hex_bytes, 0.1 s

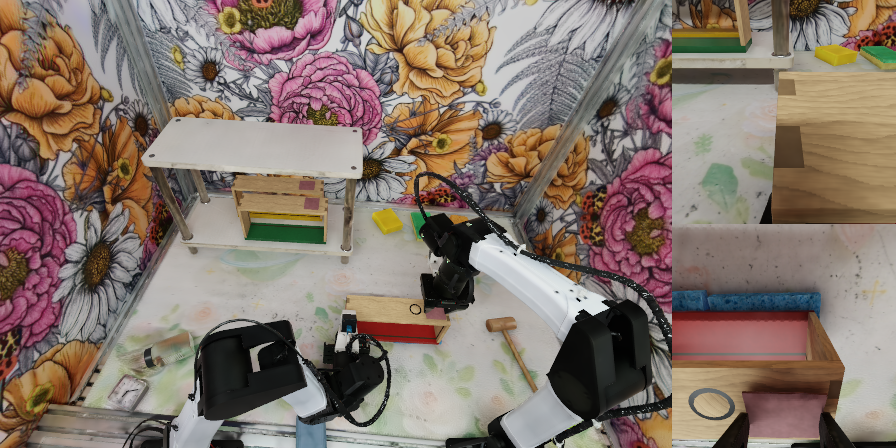R 252 659 378, 1 100 -1, 100 -1 -4, 43. L 51 737 377, 4 19 98, 100 1 -4, 7. Camera 790, 3 72 69, 100 -4 0

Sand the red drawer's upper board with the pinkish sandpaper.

7FC8018107F87F57FFA84800800800800800800FFF
